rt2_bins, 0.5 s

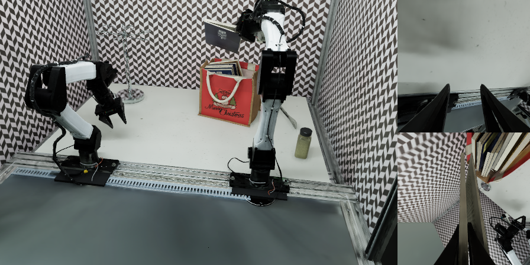R 360 -173 421, 66 64 -39, -61 15 -78, 10. L 157 247 97, 15 -27 -95, 27 -91 31, 50. Camera -891 -226 733, 84 13 -52, 15 -99 1

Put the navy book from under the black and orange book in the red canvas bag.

0 161 99 121 138 159 122 255 128 128 128 128 128 128 119
